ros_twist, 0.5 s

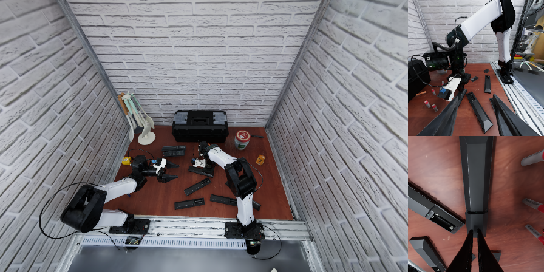R 318 -114 45, 1 4 -100, 97 -25 -1, 8. L 233 61 207, 3 -100 -4, -100 -3 1, 60. Camera -112 -102 932, 63 2 -77, 3 -100 -1

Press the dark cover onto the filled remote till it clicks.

right_twist: {linear: {x: 0.005, y: 0.001, z: -0.029}, angular: {x: -0.01, y: 0.00, z: 0.01}}
right_gripper: {position: 0.008}
left_twist: {linear: {x: 0.000, y: 0.000, z: 0.000}, angular: {x: 0.00, y: 0.00, z: 0.00}}
left_gripper: {position: 0.060}
